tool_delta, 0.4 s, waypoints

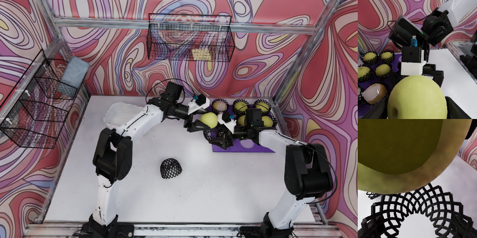R 173 734 503, -91 36 22, 24 3 97, 89. L 134 639 501, 94 30 -13, -14 1 -99, 72. Camera 886, 2 78 62, 100 -3 0

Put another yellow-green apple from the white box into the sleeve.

R502497505502500498489 L462497541499497496498
